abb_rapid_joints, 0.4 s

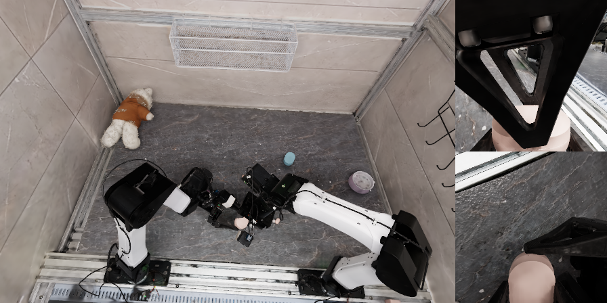R joints 52 87 62 -49 -18 -102, 159 -23 116, -8 40 -91, 42 85 33, 40. L joints -33 110 33 42 80 31, 165 -5 89, -43 -90 -9, -90 43 7, 59. Camera -84 40 869, 55 1 -83, 5 -100 3
T_ROB_R: MoveAbsJ [52.4,87.0,62.1,-49.4,-18.1,-102.2], vmax, fine, tool0;
T_ROB_R: g_MoveTo 39.7;
T_ROB_L: MoveAbsJ [-33.4,110.3,33.0,42.0,79.9,30.7], vmax, fine, tool0;
T_ROB_L: g_MoveTo 59.2;

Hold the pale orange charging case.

T_ROB_R: MoveAbsJ [51.3,81.1,54.2,-40.3,-20.5,-102.0], vmax, fine, tool0;
T_ROB_R: g_MoveTo 35.0;
T_ROB_L: MoveAbsJ [-33.3,110.4,32.5,43.2,80.2,29.7], vmax, fine, tool0;
T_ROB_L: g_MoveTo 50.3;
